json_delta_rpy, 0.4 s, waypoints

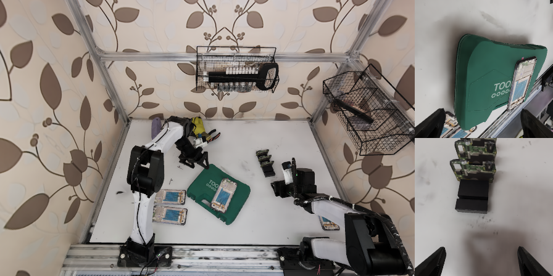R 301 -270 41, 66 17 -73, 22 -98 -2, 81. L 345 108 114, -26 -47 -85, -37 -76 53, 85. Camera -135 62 899, 63 1 -77, 1 -100 -1

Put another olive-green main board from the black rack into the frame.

{"right": {"position": {"x": 64.2, "y": 30.5, "z": 5.5}, "rotation": {"roll": 4.3, "pitch": -23.8, "yaw": -4.1}, "grip": 0.83}, "left": {"position": {"x": 0.3, "y": -2.1, "z": 11.1}, "rotation": {"roll": -1.6, "pitch": -0.5, "yaw": 0.1}}}
